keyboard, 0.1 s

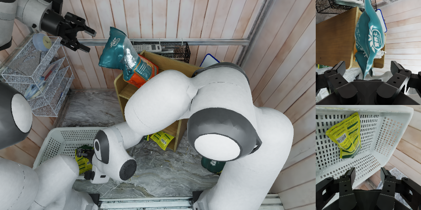R -322 731 320, -70 56 43, -69 -69 -23, 48. L -252 349 588, 84 55 0, 54 -83 -17, 85. Camera 890, 0 78 63, 100 0 0

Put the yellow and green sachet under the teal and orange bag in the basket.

R> d7 w1 e1 j1
